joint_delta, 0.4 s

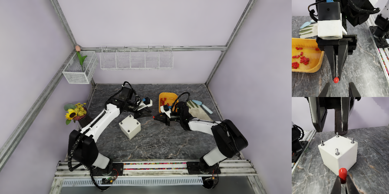R joints 26 91 39 34 -62 -11, 270 -10 166, 2 99 -16, 100 -3 -8, 9. L joints -25 86 74 -43 54 49, 265 34 237, -4 -87 -49, -100 4 1, 22. Camera -124 60 877, 63 -1 -78, -2 -100 0

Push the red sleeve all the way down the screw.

R527480502563530542495 L500500500500500500499
